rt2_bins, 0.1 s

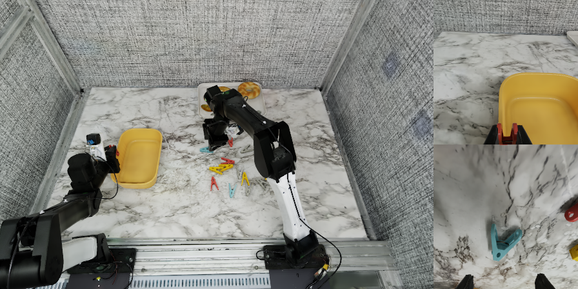R 406 -34 58, -4 29 -95, -95 -30 -5, 48. L 342 309 120, 95 -8 -31, -6 -100 7, 15. Camera -158 -32 886, 56 -3 -83, -2 -100 2

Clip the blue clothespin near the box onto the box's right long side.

0 128 128 128 128 128 128 121 128 128 129 128 127 128 255
